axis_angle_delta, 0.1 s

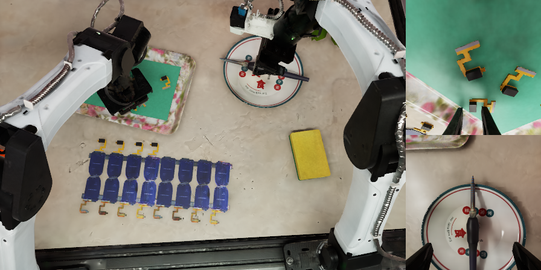R 452 -211 95, 10 32 -94, 93 -36 -2, 92. L 382 95 25, -2 -1 -100, 47 -88 0, 25. Camera 92 -29 750, 27 -4 -96, -11 -99 2

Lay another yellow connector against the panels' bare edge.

right position: 0.0 0.0 0.0; gripper: 9.2
left position: 0.3 0.3 -0.1; rotation: 0.72 -0.69 -0.06 0.7; gripper: 2.6
